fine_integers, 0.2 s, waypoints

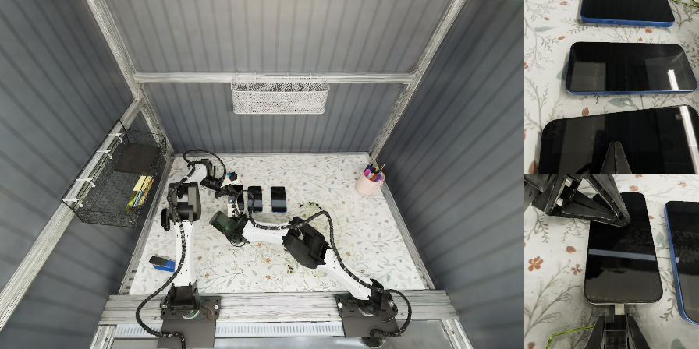R 366 174 15, 80 7 -60, 11 -99 3, 18. L 478 184 23, -5 -79 -62, -100 2 6, 0. Camera -117 54 894, 63 0 -77, -1 -100 -1
36616,17433,1495,-27795,-1694,-13971,1789,47825,18397,2322,16720,-16552,7533,0

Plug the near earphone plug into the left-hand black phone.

36669,16691,1668,-28179,-1812,-14248,0,48043,18835,990,16862,-17176,7337,0
